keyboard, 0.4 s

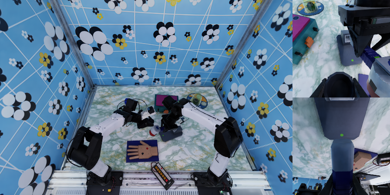R 109 768 374, -36 92 -15, 37 0 -93, 25. L 27 744 416, 79 60 12, 19 -6 -98, 42. Camera 883, 0 77 64, 100 0 0

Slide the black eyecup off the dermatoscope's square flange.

R> d5 f9 w2 x25 L> d4 f44 w14 i1 e3 l5 x42
